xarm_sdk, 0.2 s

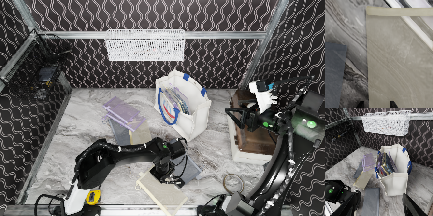R 252 -298 418, 71 61 -35, 59 -79 -18, 69. L 156 -65 16, -13 -9 -99, -71 71 3, 40. Camera -129 -55 885, 63 0 -78, 0 -100 0
right.set_servo_cartesian([252.5, -298.4, 418.4, -152.7, -66.9, 11.4])
right.set_gripper_position(630)
left.set_servo_cartesian([156.0, -65.4, 15.9, 178.1, -8.9, -134.6])
left.set_gripper_position(361)

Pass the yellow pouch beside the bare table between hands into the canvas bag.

right.set_servo_cartesian([247.0, -266.0, 403.5, -150.4, -62.9, 14.3])
right.set_gripper_position(638)
left.set_servo_cartesian([157.2, -73.1, 0.9, 179.3, -9.6, -134.3])
left.set_gripper_position(360)
